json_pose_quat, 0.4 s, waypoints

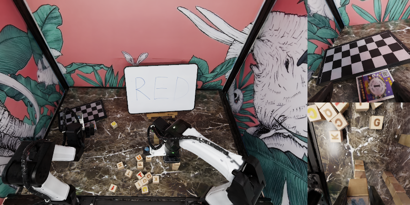R 174 -129 152, 2 2 -100, 100 5 2, 30. L 380 351 85, 87 31 -40, 23 -95 -23, 93. Camera -120 -50 893, 64 -1 -77, 1 -100 2
{"right": {"position": [0.174, -0.129, 0.152], "rotation": [0.004, 0.690, 0.723, 0.014], "gripper": 0.030}, "left": {"position": [0.380, 0.351, 0.085], "rotation": [0.161, -0.835, -0.035, -0.525], "gripper": 0.093}}

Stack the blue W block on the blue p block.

{"right": {"position": [0.180, -0.159, 0.153], "rotation": [0.002, 0.736, 0.677, -0.006], "gripper": 0.000}}
